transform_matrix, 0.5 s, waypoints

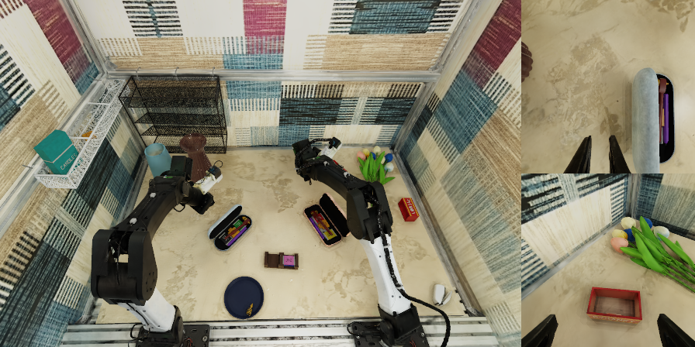R 581 -231 100, 58 -69 -43, -78 -63 -4, 92. L 387 229 121, 37 -33 -87, -66 -75 0, 17. Camera -108 54 875, 63 0 -77, -1 -100 -1
right matrix: 0.244 -0.776 0.581 0.581 -0.357 -0.629 -0.690 -0.231 0.901 -0.039 -0.431 0.100; gripper: 0.092
left matrix: 0.654 -0.658 0.373 0.387 -0.572 -0.753 -0.326 0.229 0.495 0.000 -0.869 0.121; gripper: 0.017

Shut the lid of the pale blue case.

right matrix: 0.228 -0.802 0.552 0.584 -0.332 -0.597 -0.731 -0.240 0.915 -0.017 -0.402 0.072
left matrix: 0.654 -0.663 0.365 0.386 -0.576 -0.749 -0.328 0.229 0.491 0.005 -0.871 0.121; gripper: 0.016
